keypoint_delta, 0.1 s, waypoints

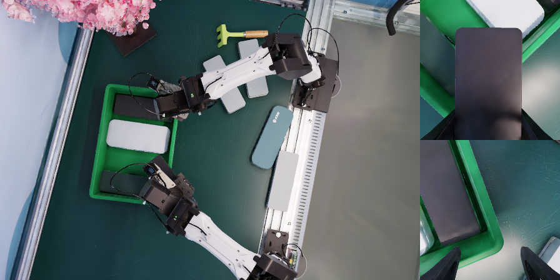R -105 1111 257, -31 91 28, 46 -12 88, 77. L -125 1088 -23, -22 93 30, 78 -2 63, 68. Camera 1191, 0 99 11, 100 0 0

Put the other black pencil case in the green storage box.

R578494518475489531529502504 L454493554442498489499495469
